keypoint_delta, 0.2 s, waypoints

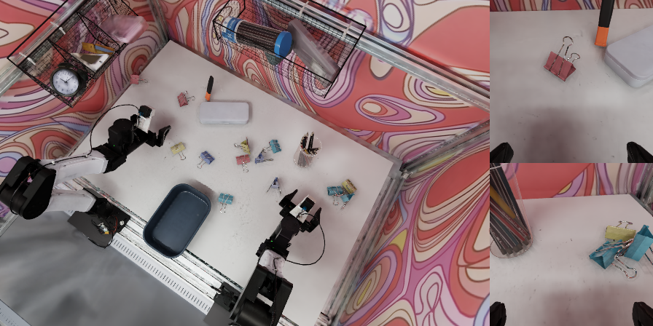R 214 965 164, 60 34 72, 77 -1 -64, 94. L -326 951 462, 45 48 75, 85 2 -53, 83. Camera 1037, 0 95 30, 100 0 0

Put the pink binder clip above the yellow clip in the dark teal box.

L508455527483544467504529480
